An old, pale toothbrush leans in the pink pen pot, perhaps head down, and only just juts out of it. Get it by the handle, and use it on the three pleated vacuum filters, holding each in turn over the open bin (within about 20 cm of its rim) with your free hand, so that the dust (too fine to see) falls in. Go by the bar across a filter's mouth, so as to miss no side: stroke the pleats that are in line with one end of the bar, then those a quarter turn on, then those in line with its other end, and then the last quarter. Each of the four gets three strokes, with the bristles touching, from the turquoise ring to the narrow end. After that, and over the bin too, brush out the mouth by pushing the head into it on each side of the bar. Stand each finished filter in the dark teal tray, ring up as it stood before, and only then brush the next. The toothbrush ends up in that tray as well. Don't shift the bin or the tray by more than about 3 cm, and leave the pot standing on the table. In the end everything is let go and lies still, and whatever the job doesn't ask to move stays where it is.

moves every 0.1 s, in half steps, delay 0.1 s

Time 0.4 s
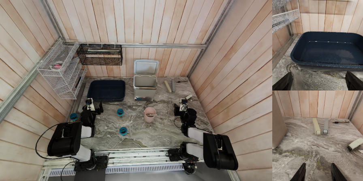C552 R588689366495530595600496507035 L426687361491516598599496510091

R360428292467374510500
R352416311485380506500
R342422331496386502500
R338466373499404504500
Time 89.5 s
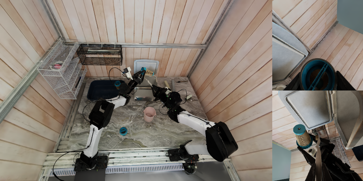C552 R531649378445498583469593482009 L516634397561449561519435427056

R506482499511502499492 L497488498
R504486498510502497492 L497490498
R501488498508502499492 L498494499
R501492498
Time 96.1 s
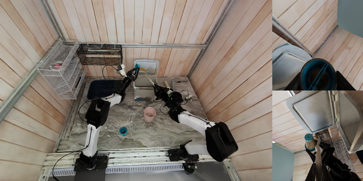C552 R535648380449496586466593484009 L505632401559448562520436426057

R512506501547514438492 L532538497419530468490
R514502501558516428492 L534548498404532461490
R520498507561520421492 L534554496394528457490
R523498513562524416492 L535560494391524454490
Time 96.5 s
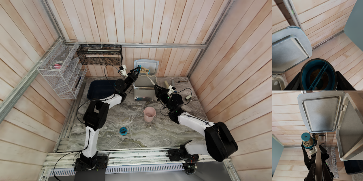C552 R537649379451492587494600506009 L509633401560462570499412453057

R512488517561524421492 L533550493398520455490
R504478521557522425492 L533536490407516457490
R497484523546518440492 L529520489427512464490
R495490526535516451492 L525502487445508470490
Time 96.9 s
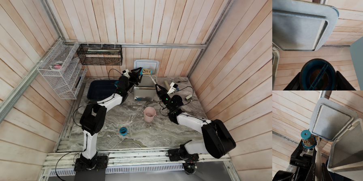C552 R539647381456485588531590531009 L513636400561484577476403499057

R493494520518508473492 L513490490475504483490
R494498511503500492492 L505488494496502495490
R495496506 L502488494
R495496506 L504488495507502500490
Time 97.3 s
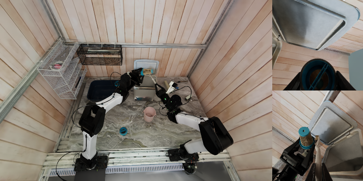C552 R539648383457484589544582536009 L514637400561491579468406514057

R494496505 L506488492507502500490
R494496505 L506488492507502500490
R494496505 L507488490507502500490
R494496505 L506488492507502500490
R494498505 L505488494507502500490
R495504504 L502488494506502499490
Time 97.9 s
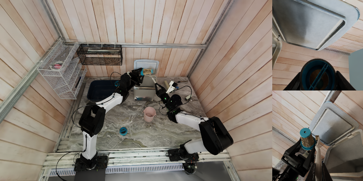C552 R539647383457483589543582537009 L514637400561491579469406514057

R498508503 L501490496
R498510503 L501494496
R499508502 L501496498
hold
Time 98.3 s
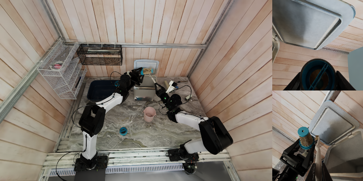C552 R538647383456484588543583536009 L514635400561489578468406512057

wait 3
R484486488504492505492 L511512496496494505490
R465474476507482510492 L519522495495488509490
R482472484507486510492 L504520501495492509490
R502474494507494510492 L484518511497496510490
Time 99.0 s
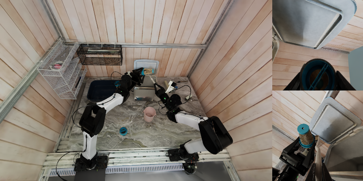C552 R537647383455484588542583537009 L516635399561489579469406511057

R511470499509498512492 L464520520497498510490
R514466498510498513492 L455522526497498513490
R516468499510500510492 L455520526497496510490
R514476501510502507492 L461516521497498508490
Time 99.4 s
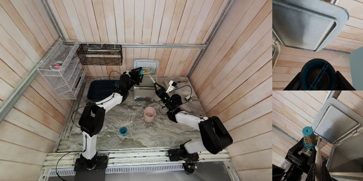C552 R537646382453481586537585538009 L513635400560489580472404508057

R518492506506508499492 L477508510496504499490
R523506513500514493492 L488500503495508494490
R513516510497512488492 L510498490493512490490
R501524506495510484492 L530494480492514484490
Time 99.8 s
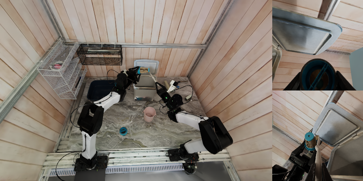C552 R539644383455480587537584539009 L508636403560490579473404509057

R492522501497506485492 L537494478492508484490
R488518499498504486492 L539494479493502487490
R479502489502496494492 L539506482492496494490
R474490485504490501492 L530516490493492502490
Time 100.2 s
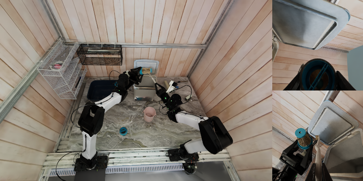C552 R539647383456484588542583536009 L514635400563488577468406512057

R475482483505488506492 L516520499495488506490
R478476483505488509492 L508524503494486511490
R496474492507494510492 L486524515497490510490
R511474499508498509492 L470524522495494509490
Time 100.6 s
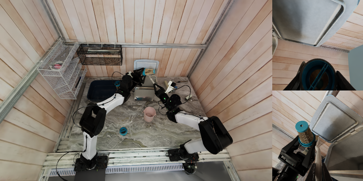C552 R536647382453484587540584537009 L517634398562488578469405510057

R514468498511500511492 L458526528496494512490
R515462497513498513492 L447526533496494512490
R514466498511500511492 L451524531497494510490
R514476501510502507492 L463518522497496508490
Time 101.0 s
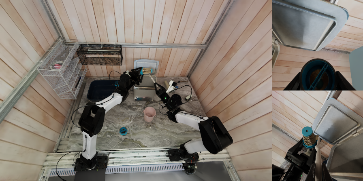C552 R538645382453481586537584539009 L512635401559489580472404508057

R518494506503508500492 L479510511496504499490
R523508513498514493492 L488504503495508494490
R513518510497512488492 L509500492493512490490
R501524506495510484492 L529498482491514485490
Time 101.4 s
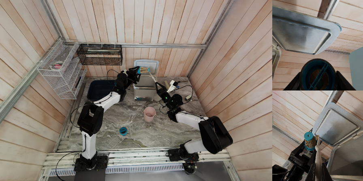C552 R539645383455480587537584539009 L509635402560489579472404508057

R493520500497506485492 L539498479491508485490
R488518499497504488492 L540498480493502487490
R480500490502496494492 L539508482492496494490
R475486483506490502492 L530518490492492501490
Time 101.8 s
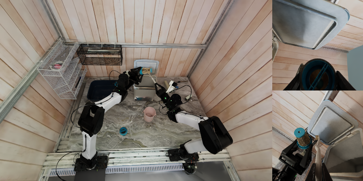C552 R538648383456485588542583536009 L514634399563488577468406512057

R476480482508488506492 L516522499495488506490
R476474482508488509492 L506526505494486511490
R495474491507494510492 L486526515496490512490
R511474499508500509492 L470526522494494511490
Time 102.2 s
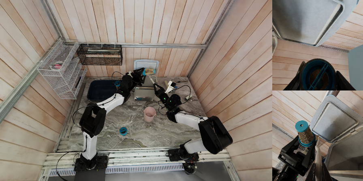C552 R536647382453484587540584537009 L517634398562488578469405510057

R516468499510500510492 L457526530496494512490
R517462498513500513492 L449528534496494512490
R517466498511500511492 L451524531497494510490
R516472499510502507492 L462518524497496508490
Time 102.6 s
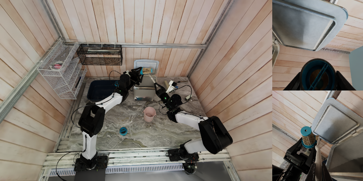C552 R538645383454481587537584539009 L512635401559489580472404508057

R518492506504506501492 L479512511494504501490
R523506513499512494492 L488506503494508495490
R521508511500514490492 L490504503495508494490
R517512511501512486492 L489504504496506495490
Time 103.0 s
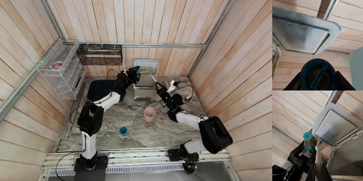C552 R540645383455480587537584539009 L508635402560489579473404508057

R513504515515510464492 L505492494509504512490
R511498519528508444492 L519482485522502527490
R515492524540510425492 L523482483534500544490
R514492521545512411492 L521480483541498552490
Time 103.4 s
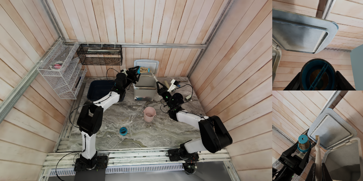C552 R542645386457481588552574542009 L508634402562489578479402503056

R516486515554516400492 L522480484548496559490
R517480511559518394492 L524482485551496565490
R513472503562522389492 L524482485554496567490
R509466495565524389492 L524482485554496567490
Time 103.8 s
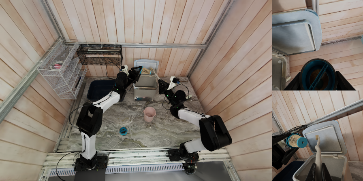C552 R546642389454480587581532550009 L512632399564488576506402480056

R495464481563522392492 L524480485554496564490
R484458472562520396492 L524482485553496563490
R482454468557520405492 L523482487549496558490
R483456467553520415492 L521484486544496551490
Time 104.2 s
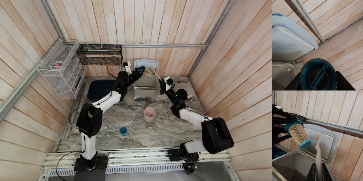C552 R545637387451480585586474543009 L515630397567488574534417456056

R487466467542518432492 L517484488536498542490
R492474468534516446492 L516486489529498535490
R497482480519510472492 L506500502513498520490
R505490491506506492492 L497514510500498507490
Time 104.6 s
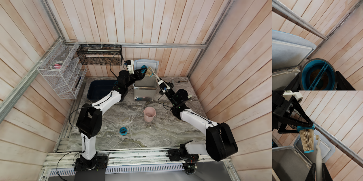C552 R541632382449479583575442531009 L517629396568488572548433443056

R507496498 L496518512493498502490
R507498498 L497518510494498501490
R507496498 L501518508494500501490
R507496498 L501518508494500501490
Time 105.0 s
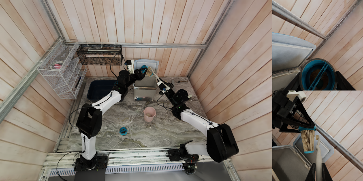C552 R540632381448479583572437529009 L517628396568488572550436442056

R507496498 L501518508494500501490
R507496498 L501518508494500501490
R505496496 L501518508494500501490
R504496495 L501518508494500501490
R504496495 L502516507494500501490
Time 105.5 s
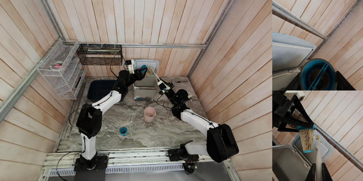C552 R541632382449479584573438528009 L517628396568488572550436442056

L502516507494500501490
R498504499 L501514508
R498506499 L501512506
R498506499 L501510506
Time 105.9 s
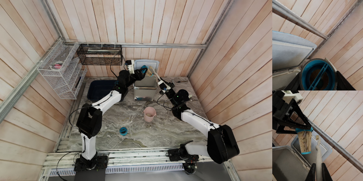C552 R542630381450478584574438527009 L517629396569489572550435443056

R498506499 L499508504
R498506499
R500504500
hold
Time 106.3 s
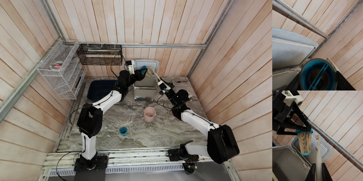C552 R541631381450478584574438528009 L517631397569490572550435443056

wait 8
R479512491498490496492 L508492496504494498490
R459522481493480492492 L514486495505488496490
R473524489493486490492 L500482500505492494490
R496524502494496488492 L486480505505498491490
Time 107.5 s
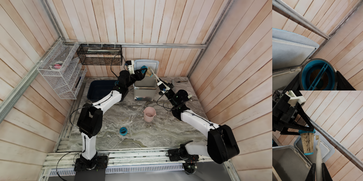C552 R540632380448479583572438530009 L517631397567490574551434445057

R505528506495500484492 L473474509503500487490
R507534508495500481492 L464468510503502482490
R505532506493500482492 L463468512505500484490
R506524505495500486492 L468472508504500488490
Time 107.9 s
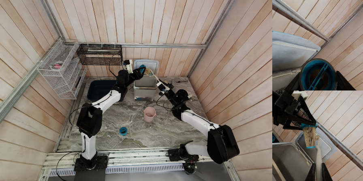C552 R540634381447483583569435531009 L513629399565488575549431446057

R512504507501504496492 L484488501504504498490
R523486510505510504492 L494500495504508505490
R518474506507510510492 L514506485506512512490
R513466503509508515492 L533512477508512516490
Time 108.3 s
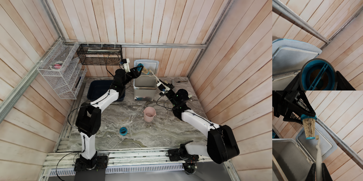C552 R542636382448486584569434531009 L510629400566487574547431445056

R499464494509502517492 L540516478507506518490
R490464490509498517492 L539520482505498516490
R477478485505492509492 L541516483501494511490
R468490483503486502492 L537510485501490506490
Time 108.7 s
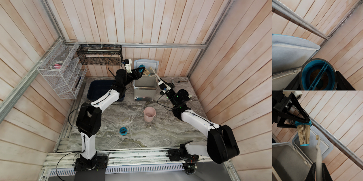C552 R542632382450481584573438529009 L514630398569489571549435442056

R471504485500486497492 L525500491500490500490
R471510485498486493492 L515490494501490496490
R488514496497494490492 L495488504500494493490
R500518503499498489492 L478484509502498491490
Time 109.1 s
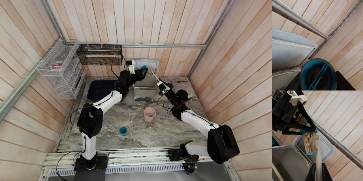C552 R540632381448480583572438531009 L518630396568489573551435443056

R502526504498498483492 L466478514500498487490
R505534506496498479492 L461472515501500483490
R504532505493500482492 L462472514504498485490
R505524506495500486492 L471474508504500488490
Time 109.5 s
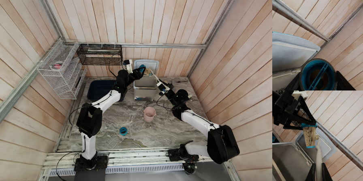C552 R540634381447483583569435531009 L513629399566488574549431446056

R512504507501506496492 L484488501504504498490
R523488510505510504492 L492498497505508504490
R518476506507510510492 L513506487504510511490
R515468504508508516492 L531512479506510515490
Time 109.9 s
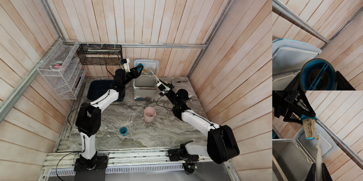C552 R542635382448485584568434531009 L510628400566487574547431445056

R501466496508504516492 L541516479507506518490
R490468490508498516492 L542518482507500518490
R477480485505492509492 L542514482503496512490
R468490483503486502492 L537510485501492506490
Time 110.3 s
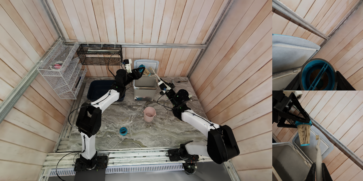C552 R542632382450481584573438529009 L514630398569489571549435442056

R469502484500486497492 L525500491500490500490
R470510487498486493492 L515490494501488496490
R488514496499494492492 L495486504500492493490
R500518503499498489492 L478484509502496491490
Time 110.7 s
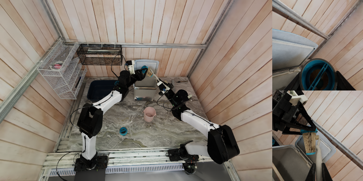C552 R540632380448480583572438531009 L518630397567489573551435444056

R504526505498498483492 L467478513501498486490
R505532506496498479492 L461472515501500483490
R502532507493498482492 L461472515504500485490
R504524505495500486492 L468476508504500488490
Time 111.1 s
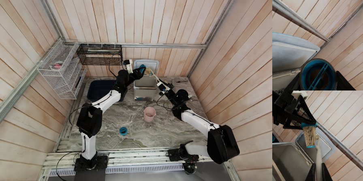C552 R541634381447483583569435531009 L513629399565488575549432446056

R512504507501506496492 L484488501504506498490
R520490510505510504492 L494500495505508504490
R523486510506512502492 L495504496502508504490
R523484510507512500492 L494506498499506504490
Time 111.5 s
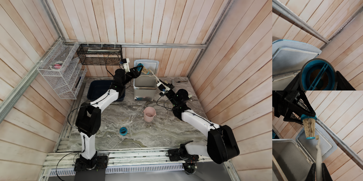C552 R542635382448485584568434531009 L510628400566486574547431445056

R510484490522510471492 L505514494475502483490
R495484471537506445492 L514520488450500464490
R492456464558514421492 L517524488429498445490
R493434470572522409492 L517526488416494435490
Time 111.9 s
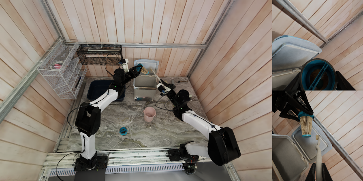C552 R543634380449484585560423521009 L509630401566489574539421454056

R479442484578528401492 L514520485411492429490
R470454500581532398492 L509510485410488423490
R462476501577532406492 L508508486418484427490
R460494500573532412492 L510506487424482432490
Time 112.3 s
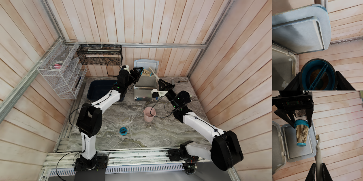C552 R539629376447480583525403492009 L513636400563502577515402489056

R462506494561526431492 L509498485440484444490
R469516488548520444492 L509490485454486455490
R484508495528512471492 L503484487478490476490
R497494500512504491492 L496480489498496493490
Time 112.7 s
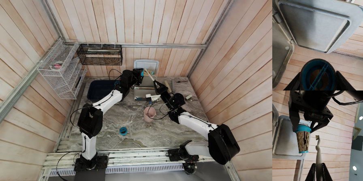C552 R531632374446477581485408463009 L515638400559511580485404524056

R503484502506502502492 L493478490
R503486502 L495476491
R502486501 L497476488
R502486501 L497476488
R502486501 L497476488
R502486501 L497476488
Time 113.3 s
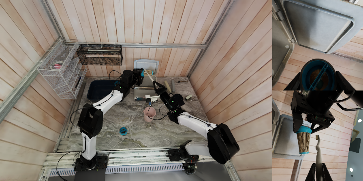C552 R530633374446477581482409462009 L515638400559512580483405526056

R500488503 L496478489
R500492503 L495480491
R500492503 L495484494
R499496504 L498496496
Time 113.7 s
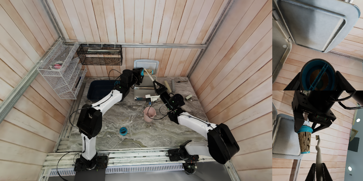C552 R530632373446475580483410460009 L515636399559510580484404524056

R499498504 L500508500
L502514501
L503510500
L502506501
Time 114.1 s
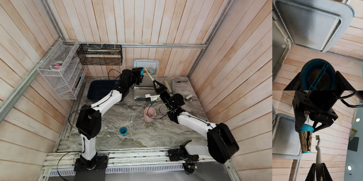C552 R530631374446474580483410460009 L514635399558509581484404523056

L503504500
L503504500
L502504501
L502504501
L503502500
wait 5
R502518507498506486492 L515490491495506486490
R503538512496512472492 L527478481491512473490
R510524513499512479492 L508484493493508480490
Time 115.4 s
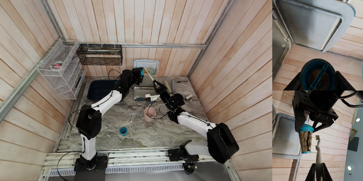C552 R530631374447475581481410460009 L515635398558509581482405524056

R517506511502510491492 L481494508496504492490
R523500510501508498492 L461490518501504498490
R526498512502508501492 L452488523506504499490
R523498510502506501492 L449490524504500501490
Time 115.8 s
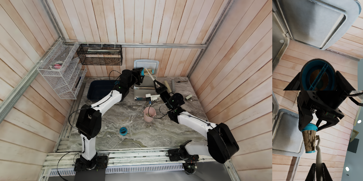C552 R532632376449476582476412460009 L514634398561508579478406526056

R516500505 L456492522503498502490
R501494496501498506492 L475500513504496508490
R490486487501490511492 L484506508503492512490
R482484481503488512492 L499510502502492514490
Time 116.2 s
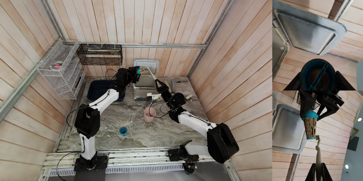C552 R534631376450475583477411460009 L508634401559508580479405525056

R476484479503484512492 L511514496500490513490
R470500480500486503492 L525512487497494508490
R469516484495488496492 L539510479493496502490
R478526493494496488492 L541500476494504495490
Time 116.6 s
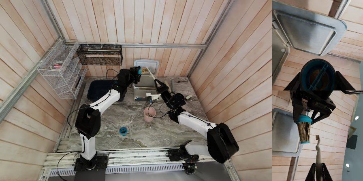C552 R532629375448472581483411458009 L511635400557508582482404522056

R484536501493500482492 L535490477493506487490
R495538506493506480492 L512486491494506485490
R504536511493508480492 L493484502495506484490
R513520510497508488492 L480488510497504490490
